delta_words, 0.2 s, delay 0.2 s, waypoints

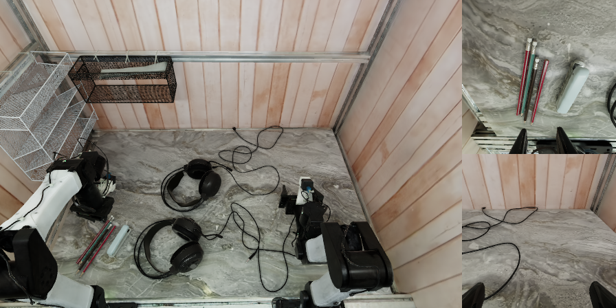R 238 782 480, 3 20 98, 100 -1 -3, 94. L -410 767 359, -13 99 -7, 98 12 -16, 28. Camera 889, 0 78 63, 100 -1 0

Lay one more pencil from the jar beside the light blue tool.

R right 0 L right 1 up 5 away 4 tipaway 1 open 1
